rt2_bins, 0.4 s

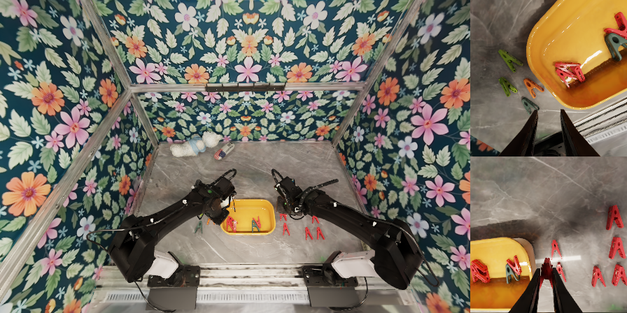R 248 -153 107, 33 4 -94, -15 -98 -10, 18. L 208 140 107, 11 -4 -99, -64 -77 -4, 32. Camera -109 54 904, 63 1 -77, 0 -100 -1

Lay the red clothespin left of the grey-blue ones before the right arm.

0 130 94 115 123 125 134 245 118 104 129 133 129 90 168
